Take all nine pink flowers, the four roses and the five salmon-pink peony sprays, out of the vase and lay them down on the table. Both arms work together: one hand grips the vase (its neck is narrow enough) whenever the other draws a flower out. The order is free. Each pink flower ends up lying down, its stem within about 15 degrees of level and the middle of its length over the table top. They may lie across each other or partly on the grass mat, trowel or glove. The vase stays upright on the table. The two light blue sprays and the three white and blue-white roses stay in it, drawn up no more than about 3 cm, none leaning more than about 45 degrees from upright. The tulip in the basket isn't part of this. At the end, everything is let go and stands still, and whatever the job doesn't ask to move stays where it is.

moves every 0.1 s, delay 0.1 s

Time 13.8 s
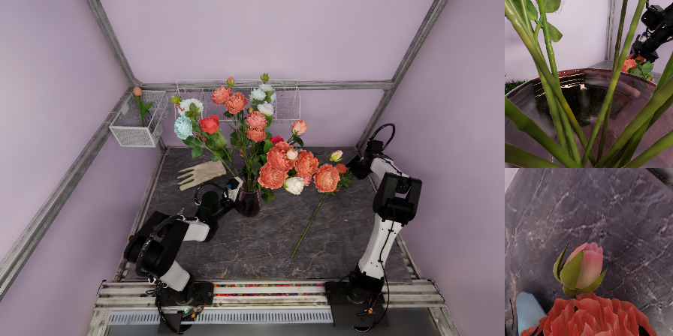C550 R624707415499584554566541437050 L496675367574503567567499426066

R493513493496499500537
R493513493496499500523
R493513493496499501500
R493514492495499501500
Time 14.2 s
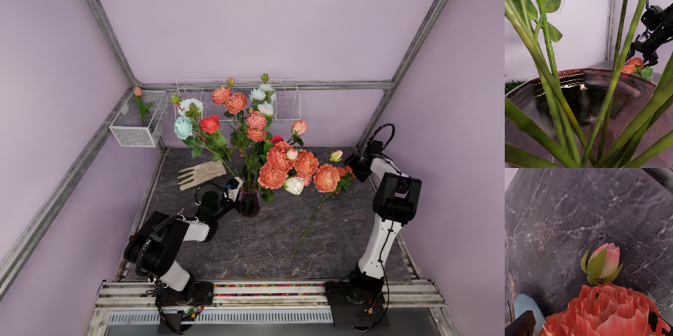C550 R624707415500584554567541437086 L496675367574503567567499426066

R493513492495499501500
R495511493496499501500
R497509494497500501500
R499505495
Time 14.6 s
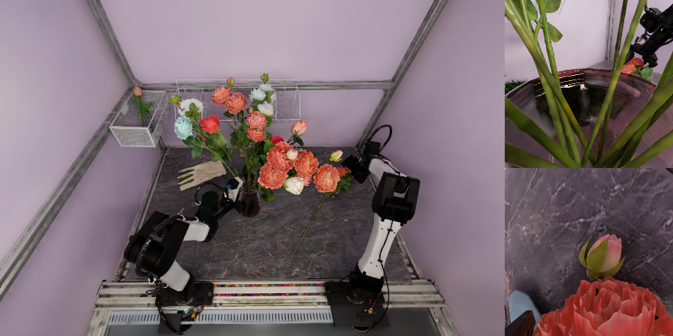C550 R622710414499585552567539437086 L496675367574503567567499426066

R500502497
hold
hold
hold
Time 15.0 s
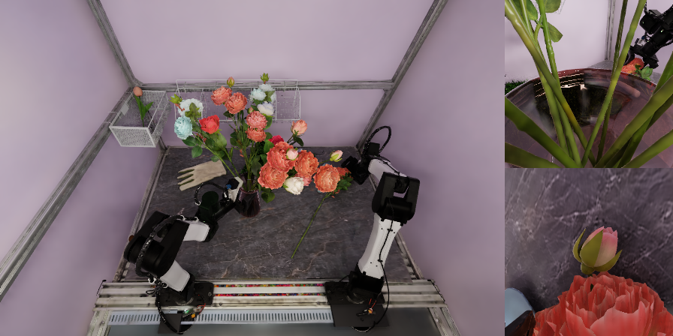C550 R622711413498586551567539437086 L496675367574503567567499426066

hold
R501493497
R501487495
R502475490
R503461487
R502443484
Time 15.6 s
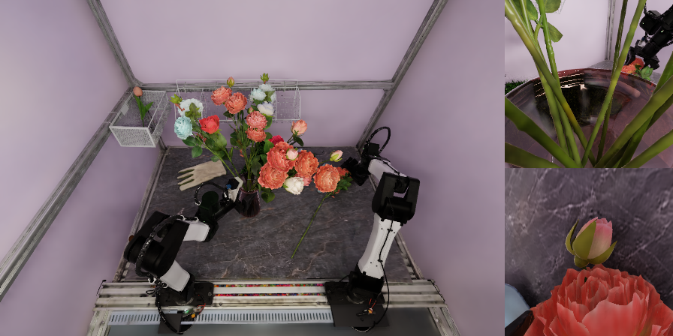C550 R621711411498588548567537435086 L496675367574503567567499426066

R501427484505499499500
R486419482513492500500
R471417481520485502500
R456416478526478504500
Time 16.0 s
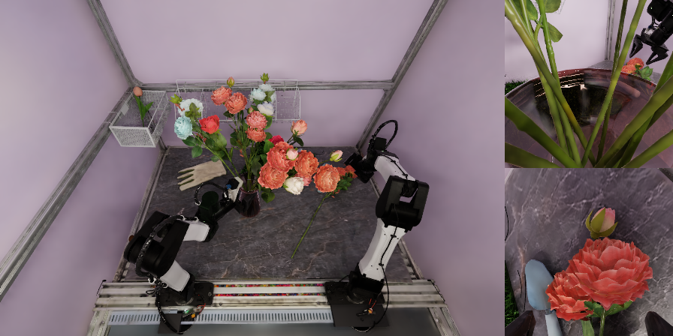C550 R619696406496586551568539438086 L496675367574503567567499426066

R449415481530475505500
R444414485534473505500
R440412485536471504500
R438412483537471504500
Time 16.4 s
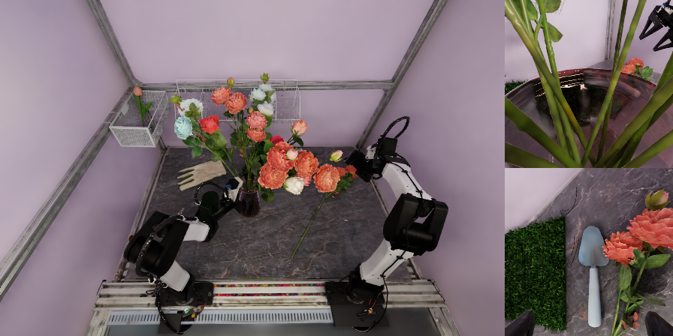C550 R606677397480573566576554463086 L496675367574503567567499426066

R439410480538471504500
R439411477538471505500
R439411474539471505500
R439411471539470505505
